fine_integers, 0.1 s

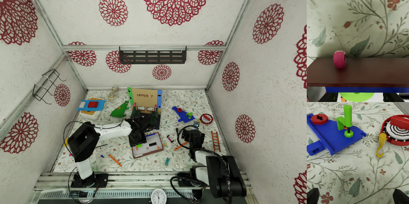R 287 -337 46, 82 -21 -54, -25 -97 0, 93. L 213 32 32, 2 -8 -100, 25 -97 8, 58. Camera -130 -64 879, 64 0 -77, -1 -100 0
28708,-33731,4639,26295,-3305,14419,9340,21339,3164,3189,30386,3832,135,5757

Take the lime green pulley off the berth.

28711,-33732,4643,26293,-3306,14421,9340,21355,3625,2561,30495,3868,328,5706
